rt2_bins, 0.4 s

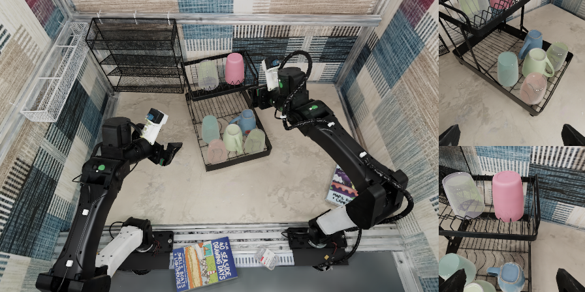R 419 -115 327, 84 32 -44, 34 -94 -3, 81. L 254 191 289, 66 -53 -53, -62 -78 0, 92. Camera -156 28 920, 51 0 -86, -2 -100 -2

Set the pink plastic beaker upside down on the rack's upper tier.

0 95 111 122 126 132 145 32 128 128 128 128 128 128 1
